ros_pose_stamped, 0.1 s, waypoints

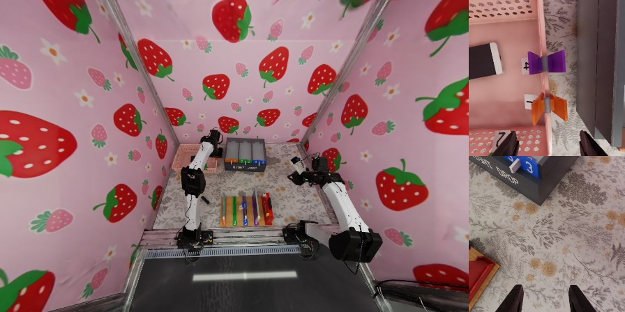R 284 -277 201, 54 31 -78, 49 -87 0, 45. L 495 203 151, 35 -1 -94, -9 -100 -3, 58. Camera -119 87 893, 63 -2 -77, -3 -100 0
right_pose: {position: {x: 0.2843, y: -0.2765, z: 0.2011}, orientation: {x: -0.912, y: -0.241, z: -0.322, w: 0.087}}
right_gripper: {position: 0.0449}
left_pose: {position: {x: 0.4946, y: 0.2029, z: 0.1513}, orientation: {x: -0.983, y: 0.047, z: -0.179, w: 0.005}}
left_gripper: {position: 0.0580}

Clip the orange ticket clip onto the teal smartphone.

right_pose: {position: {x: 0.2892, y: -0.2740, z: 0.2041}, orientation: {x: -0.908, y: -0.244, z: -0.329, w: 0.089}}
right_gripper: {position: 0.0459}
left_pose: {position: {x: 0.4942, y: 0.2037, z: 0.1528}, orientation: {x: -0.982, y: 0.046, z: -0.181, w: 0.005}}
left_gripper: {position: 0.0579}
